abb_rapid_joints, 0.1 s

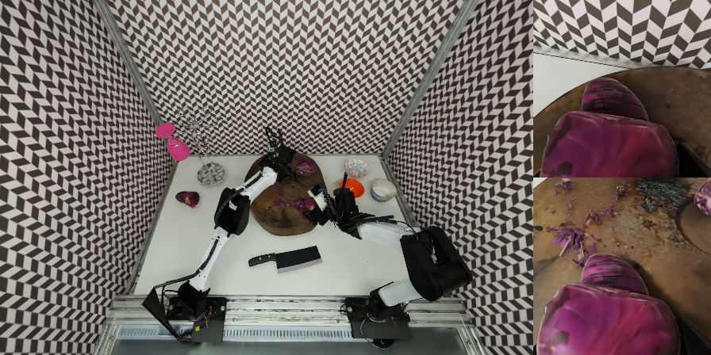R joints 20 87 38 11 -19 -15, 352 -117 98, 57 56 -60, 70 -72 -1, 83. L joints -33 148 133 -32 -34 -30, 593 40 100, 77 18 -61, 21 -98 -2, 83. Camera -112 46 882, 62 2 -78, 1 -100 -2
T_ROB_R: MoveAbsJ [20.1,86.6,37.5,10.8,-19.5,-14.5], vmax, fine, tool0;
T_ROB_R: g_MoveTo 83.3;
T_ROB_L: MoveAbsJ [-32.8,147.7,133.1,-32.0,-34.4,-30.0], vmax, fine, tool0;
T_ROB_L: g_MoveTo 83.2;

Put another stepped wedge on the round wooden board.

T_ROB_R: MoveAbsJ [20.0,86.1,37.4,11.4,-20.3,-14.6], vmax, fine, tool0;
T_ROB_R: g_MoveTo 72.8;
T_ROB_L: MoveAbsJ [-32.9,147.8,133.3,-31.1,-35.4,-30.3], vmax, fine, tool0;
T_ROB_L: g_MoveTo 73.1;
